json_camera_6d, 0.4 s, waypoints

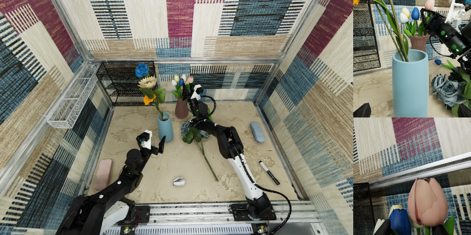R 65 -200 895, -30 -95 3, 87 -26 41, 45. L -109 93 781, 38 -72 58, 93 29 -25, 90. Camera 870, -2 -62 -78
{"right": {"position": [0.065, -0.200, 0.895], "rotation": [0.386, -0.150, -0.910, 0.871, -0.265, 0.413], "gripper": 0.045}, "left": {"position": [-0.109, 0.093, 0.781], "rotation": [-0.016, -0.630, -0.776, 0.925, 0.285, -0.250], "gripper": 0.090}}

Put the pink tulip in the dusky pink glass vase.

{"right": {"position": [0.078, -0.184, 0.854], "rotation": [0.378, -0.159, -0.912, 0.873, -0.268, 0.408], "gripper": 0.049}, "left": {"position": [-0.109, 0.093, 0.781], "rotation": [-0.016, -0.630, -0.776, 0.925, 0.285, -0.250], "gripper": 0.091}}
